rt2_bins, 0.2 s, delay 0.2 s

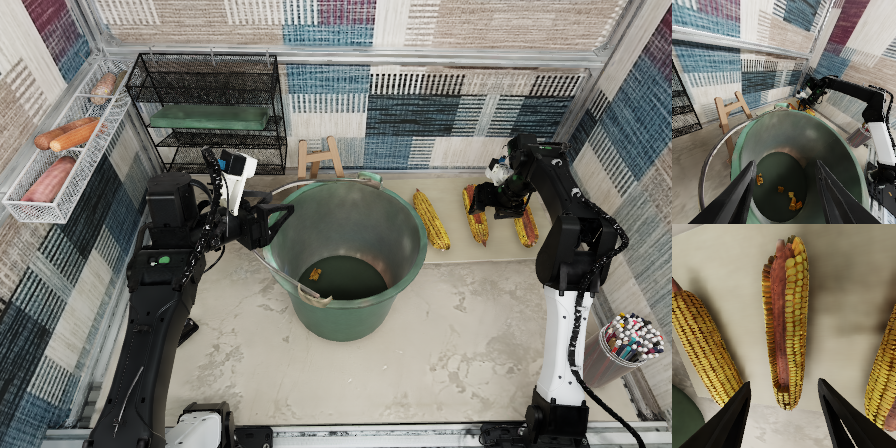R 522 -314 77, 21 20 -96, -5 -98 -21, 71. L 315 183 353, 63 -74 -24, -70 -67 26, 59. Camera -147 94 885, 62 -2 -79, -2 -100 1

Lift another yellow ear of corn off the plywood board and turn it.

0 129 128 123 127 128 129 74 128 128 128 128 128 128 94
